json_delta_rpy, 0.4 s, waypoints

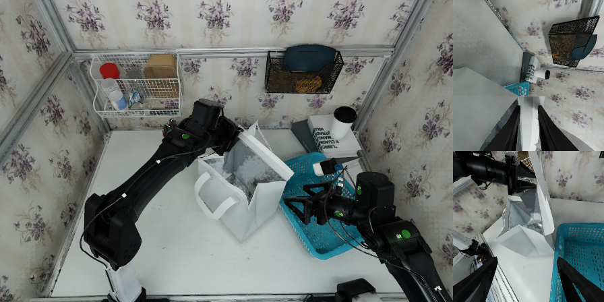R 218 -159 283, 58 70 -40, 61 -71 -35, 88. L 430 -7 297, 59 -62 -51, 29 -43 85, 23. Camera -145 35 886, 65 -1 -76, -1 -100 0

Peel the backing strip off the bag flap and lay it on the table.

{"left": {"position": {"x": -0.4, "y": 1.0, "z": -1.7}, "rotation": {"roll": 0.1, "pitch": 0.2, "yaw": 0.0}, "grip": 0.16}}
